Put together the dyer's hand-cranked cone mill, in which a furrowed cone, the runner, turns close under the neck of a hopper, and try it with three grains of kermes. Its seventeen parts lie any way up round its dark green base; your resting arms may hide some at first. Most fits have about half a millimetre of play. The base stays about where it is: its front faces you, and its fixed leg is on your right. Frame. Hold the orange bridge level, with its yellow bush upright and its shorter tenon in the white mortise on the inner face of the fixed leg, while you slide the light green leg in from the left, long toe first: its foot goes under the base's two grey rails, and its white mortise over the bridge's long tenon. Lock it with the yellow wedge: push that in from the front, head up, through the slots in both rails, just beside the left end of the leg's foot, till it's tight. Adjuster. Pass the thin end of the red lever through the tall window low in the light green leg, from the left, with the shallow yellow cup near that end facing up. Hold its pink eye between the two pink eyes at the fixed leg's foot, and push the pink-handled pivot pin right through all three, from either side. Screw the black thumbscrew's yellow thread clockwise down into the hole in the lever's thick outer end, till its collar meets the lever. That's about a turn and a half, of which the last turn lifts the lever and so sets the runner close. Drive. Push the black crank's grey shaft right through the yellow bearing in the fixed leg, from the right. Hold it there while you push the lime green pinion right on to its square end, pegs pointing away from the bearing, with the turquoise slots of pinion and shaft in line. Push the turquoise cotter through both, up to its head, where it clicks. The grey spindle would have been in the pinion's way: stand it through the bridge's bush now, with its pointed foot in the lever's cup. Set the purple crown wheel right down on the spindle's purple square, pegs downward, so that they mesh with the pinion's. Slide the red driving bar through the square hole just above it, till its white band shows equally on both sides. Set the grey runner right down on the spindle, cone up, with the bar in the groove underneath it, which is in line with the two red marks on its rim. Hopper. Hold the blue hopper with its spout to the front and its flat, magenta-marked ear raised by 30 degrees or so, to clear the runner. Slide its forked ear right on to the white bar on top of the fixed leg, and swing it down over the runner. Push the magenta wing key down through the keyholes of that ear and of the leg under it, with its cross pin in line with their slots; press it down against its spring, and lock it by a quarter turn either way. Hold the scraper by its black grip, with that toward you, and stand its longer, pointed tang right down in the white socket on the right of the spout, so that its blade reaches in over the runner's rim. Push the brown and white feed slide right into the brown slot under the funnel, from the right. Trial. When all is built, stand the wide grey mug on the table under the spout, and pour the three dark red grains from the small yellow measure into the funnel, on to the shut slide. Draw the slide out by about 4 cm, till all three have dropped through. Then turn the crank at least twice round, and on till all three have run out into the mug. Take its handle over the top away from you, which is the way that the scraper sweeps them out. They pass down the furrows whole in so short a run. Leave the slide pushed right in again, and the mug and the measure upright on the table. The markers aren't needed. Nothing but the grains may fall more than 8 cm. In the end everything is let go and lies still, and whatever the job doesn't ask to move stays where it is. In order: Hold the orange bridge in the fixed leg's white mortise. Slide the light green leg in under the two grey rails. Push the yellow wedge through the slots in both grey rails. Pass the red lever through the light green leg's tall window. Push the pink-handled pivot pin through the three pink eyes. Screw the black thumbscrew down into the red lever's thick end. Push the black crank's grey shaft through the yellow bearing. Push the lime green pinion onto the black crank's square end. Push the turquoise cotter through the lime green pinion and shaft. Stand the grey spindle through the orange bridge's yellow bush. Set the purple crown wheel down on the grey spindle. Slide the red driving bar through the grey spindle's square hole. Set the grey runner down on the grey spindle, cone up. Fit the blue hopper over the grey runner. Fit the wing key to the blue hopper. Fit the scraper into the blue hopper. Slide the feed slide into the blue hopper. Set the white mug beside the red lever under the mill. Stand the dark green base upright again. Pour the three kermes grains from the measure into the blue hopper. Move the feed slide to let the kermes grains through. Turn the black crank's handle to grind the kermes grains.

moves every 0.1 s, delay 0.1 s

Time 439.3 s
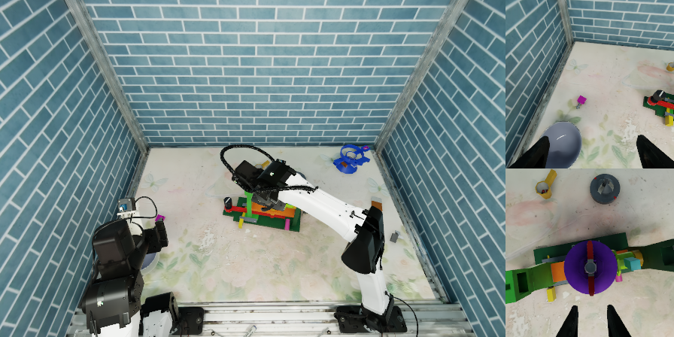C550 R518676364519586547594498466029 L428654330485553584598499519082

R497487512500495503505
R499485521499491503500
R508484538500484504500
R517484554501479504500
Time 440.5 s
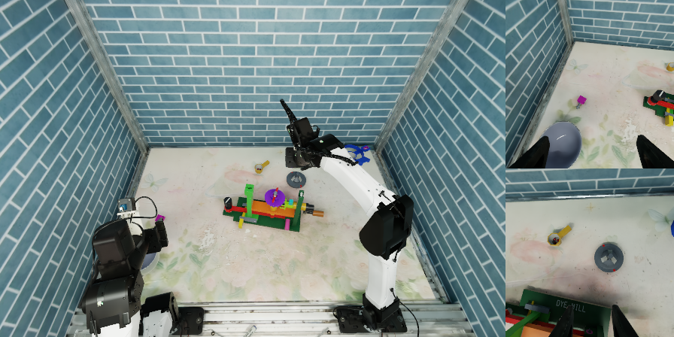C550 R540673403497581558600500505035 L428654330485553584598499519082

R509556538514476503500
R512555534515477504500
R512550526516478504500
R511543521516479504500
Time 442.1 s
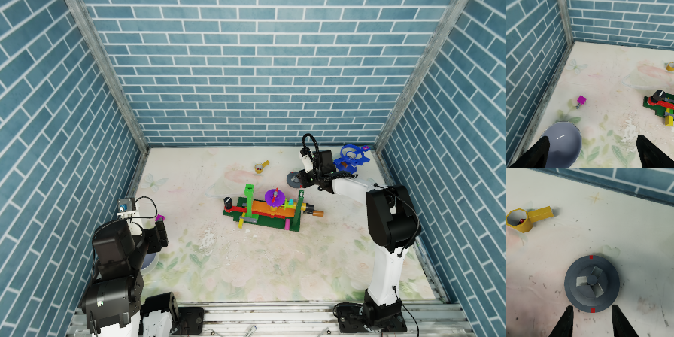C550 R552706414476571567593496537035 L428654330485553584598499519082

hold
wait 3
R500502501
R498504503
R496510508
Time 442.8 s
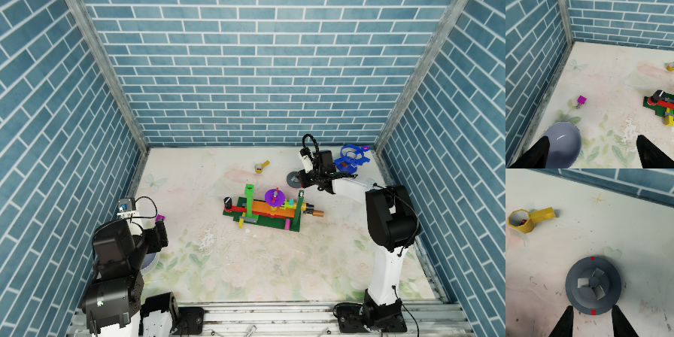C550 R552706414475570567592497538035 L428654330485553584598499519082

R493513514
R491512519
R489507524502501500500
R490499523504501501500
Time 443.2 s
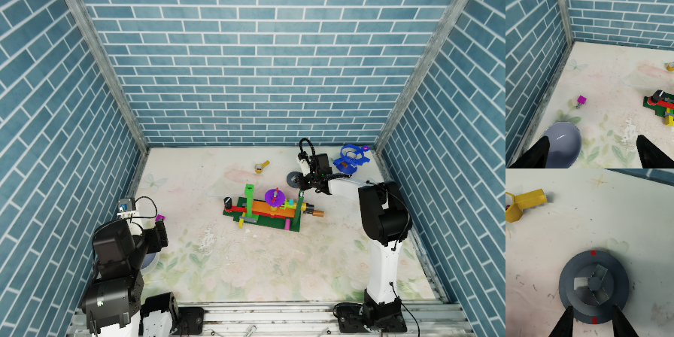C550 R552714415476573563592497539035 L428654330485553584598499519082

R492495521504501501500
R494493515504501501500
R495492513503501500500
R495490510503501500500
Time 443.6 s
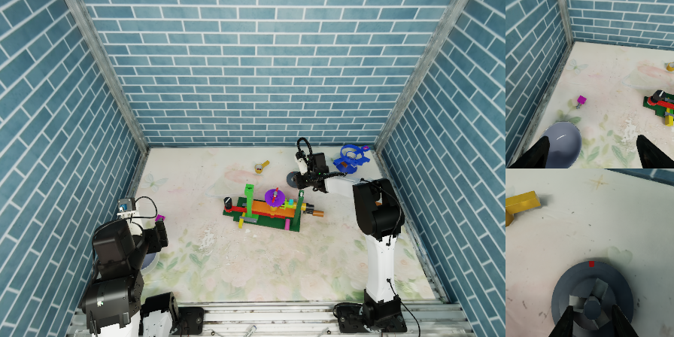C550 R551718419476573564592497538035 L428654330485553584598499519082

R496490509503501500500
R496491507
R496491507
R497491507
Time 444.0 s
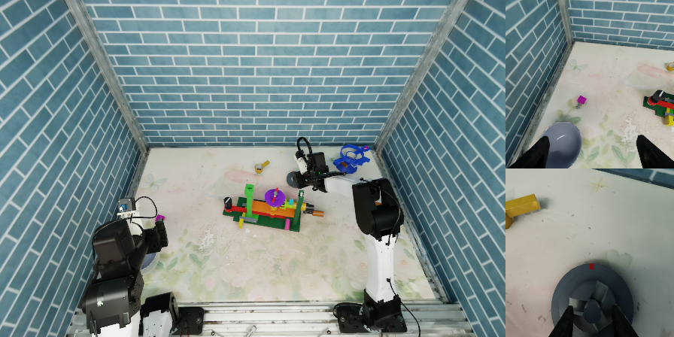C550 R550718420475573564592497538035 L428654330485553584598499519082

R497492505
R497495503
R497498501
R498498500
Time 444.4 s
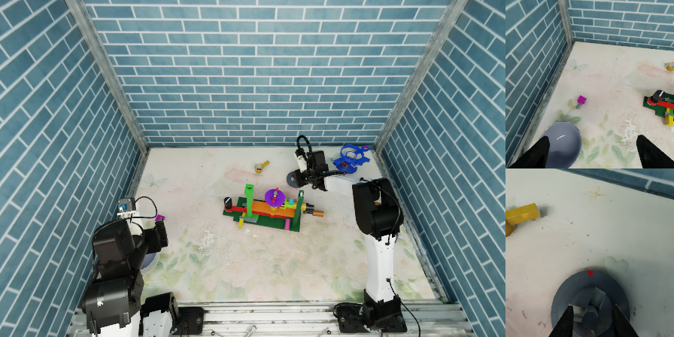C550 R550716422476571566592496538035 L428654330485553584598499519082

hold
hold
hold
R500501499499500500464
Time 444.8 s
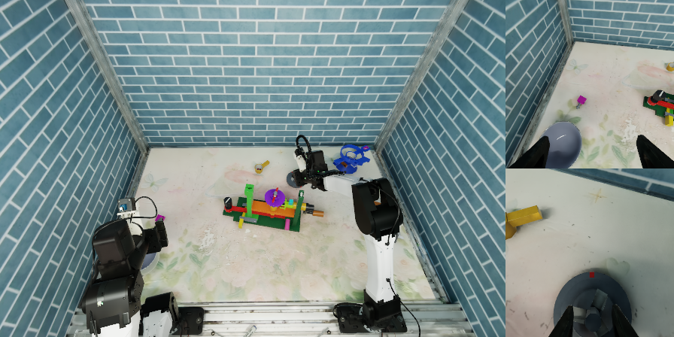C550 R550715422476571566593496538035 L428654330485553584598499519082

R500500499500500500464
R500501499499500500485
R500502498499500500487
R500502498499500500487
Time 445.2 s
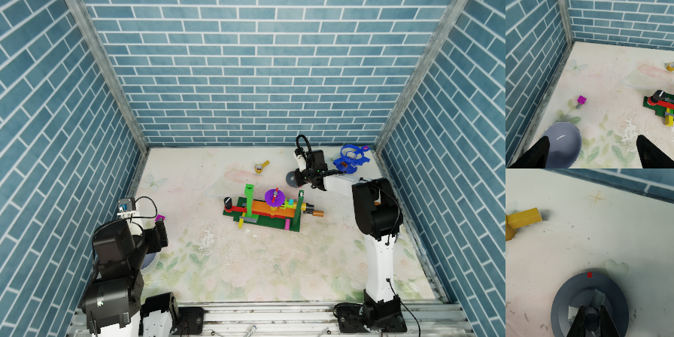C550 R550715422476571567593496537014 L428654330485553584598499519082

R500502498499500500487
R500502498
R500502498
R500502498
R500502498
R500502498
R500502498
R500502498
R500502498
R500502498
R500502498
R500502498
R500502498
R500502498
R500502498
R500502498
R500502498
R500502498
R500502498
R500502498
R500502499
R500502498
R501499498
R501496497
R501490497
R501484496
R500477496
R500471497
R495461500501502501490
R490452503502503502490
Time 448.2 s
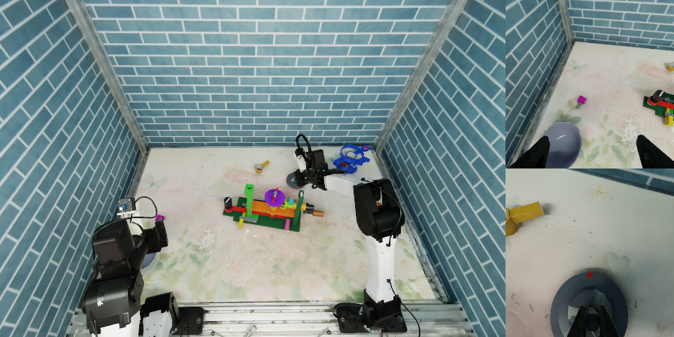C550 R550714420477574564593497537013 L428654330485553584598499519082

R477438504504509503490
R467424505507513504490
R458407503510518505490
R455397500513522507490
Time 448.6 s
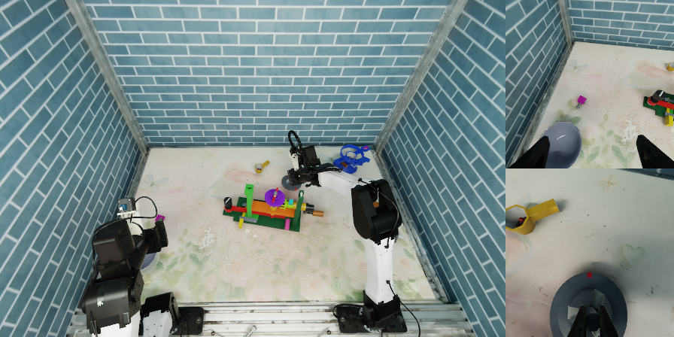C550 R541709415481579558595500531013 L428654330485553584598499519082

R460394493514525509490
R467396486514527510490
R475399479514528511490
R479400475515528511490
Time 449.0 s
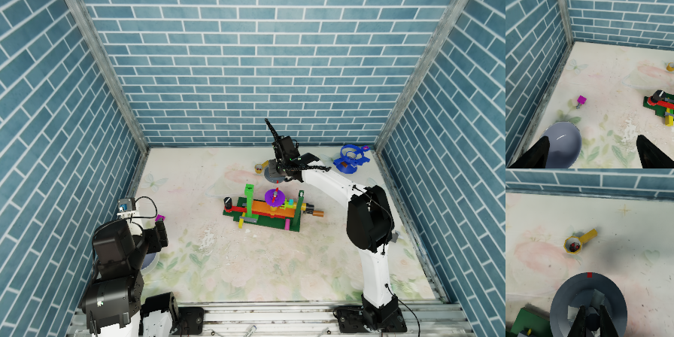C550 R523688409487575565599504515013 L428654330485553584598499519082

R486402469516527512490
R490403465516527512490
R503419459512526508490
R512434455509525505490
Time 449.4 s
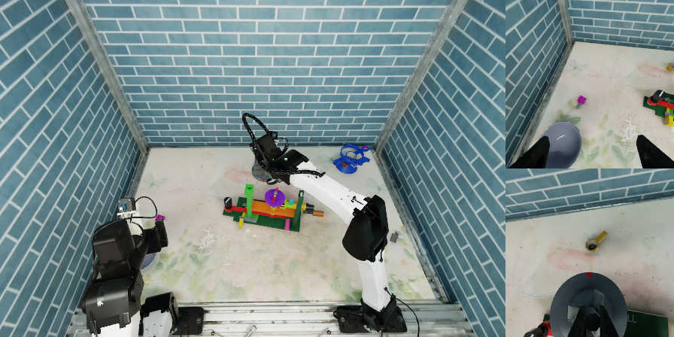C550 R512670397496571571599511495013 L428654330485553584598499519082

R528463451503523496490
R538483449498522489490
R539490460499518488490
R535489470501515489490
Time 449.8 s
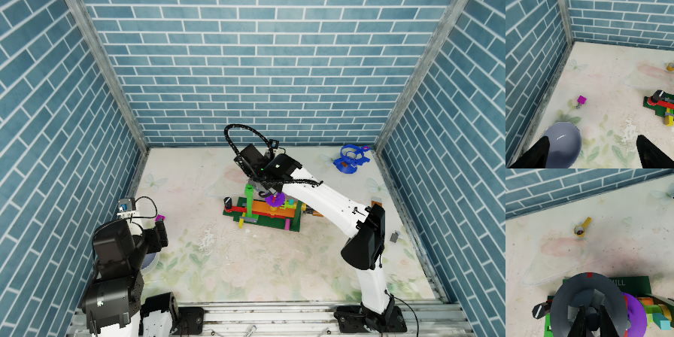C550 R514667379512574566597504478013 L428654330485553584598499519082

R526485487505511493490
R520483496507508496490
R515481503508505498490
R512480505508503498490
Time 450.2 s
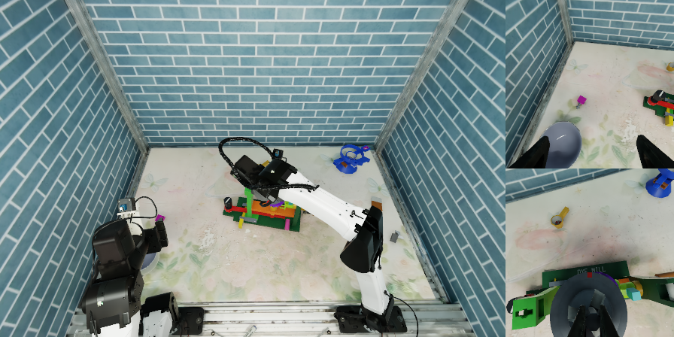C550 R518669372523575562595496470013 L428654330485553584598499519082

R510480505507502499490
R510480505507502499490
R509480505507501499490
R509481504507501499490
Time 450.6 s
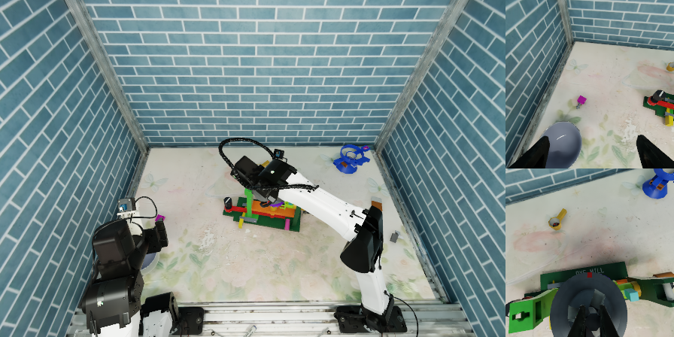C550 R519669372525574562595495468013 L428654330485553584598499519082

R507483504506501500490
R504488504504501500490
R501495504
R498500503
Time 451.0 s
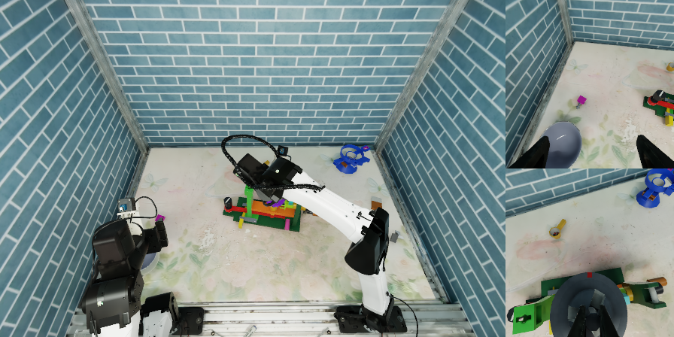C550 R522664373526571566594497467013 L428654330485553584598499519082

R497501502
R497501501
R497501501
R497502501
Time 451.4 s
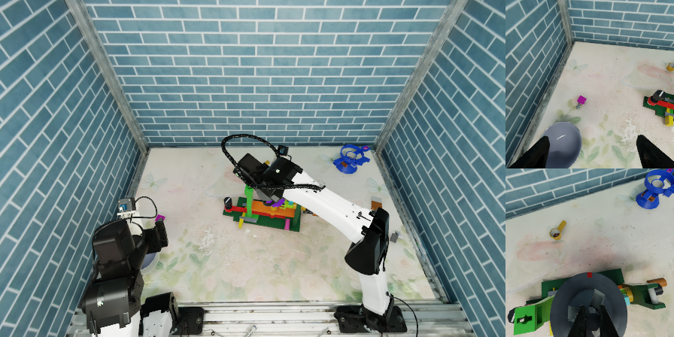C550 R522663373526570566594497467013 L428654330485553584598499519082

R498503501
R499505501
R499506500
R499506500
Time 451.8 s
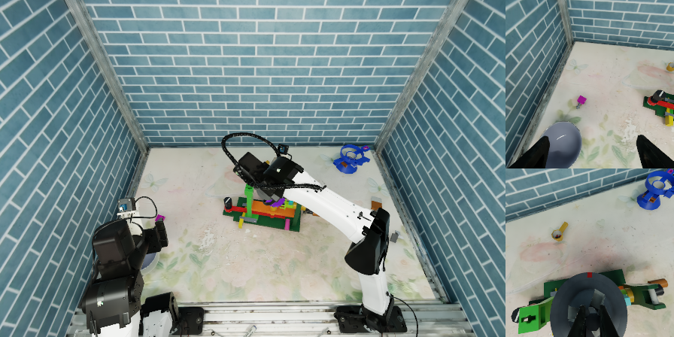C550 R521662373525570567594498467013 L428654330485553584598499519082

R499506500
R499504500
R499503499
hold
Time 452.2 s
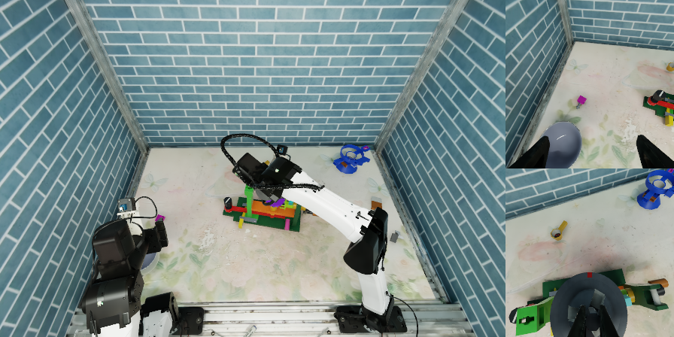C550 R521664373526570567594497467013 L428654330485553584598499519082

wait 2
R501503500499499498490
R501506500499499496490
R502508500498499494490
R502511499498499493490
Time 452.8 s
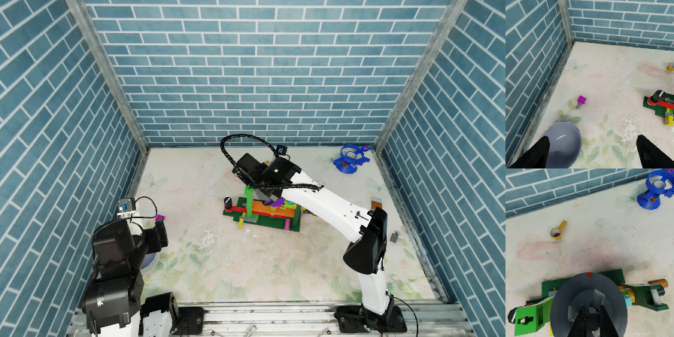C550 R521664373526570566594496467013 L428654330485553584598499519082

R503511500499500492490
R503508500500500494490
R503506500500500495490
R503506500500500496490
